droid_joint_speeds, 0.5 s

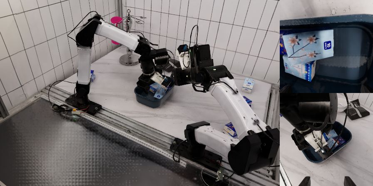R joints 48 29 45 -46 -2 -1, 144 -138 252, 55 67 -50, 77 -64 0, 41. L joints -57 100 73 -53 -13 41, 228 26 89, 28 -4 -96, -95 11 -28, 89. Camera -589 -391 718, 69 41 -59, 52 -86 1

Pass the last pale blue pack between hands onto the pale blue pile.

[0.00, 0.00, 0.00, 0.00, 0.00, 0.00, 0.53, -0.05, 0.11, 0.11, 0.00, -0.04, -0.01, 0.00]
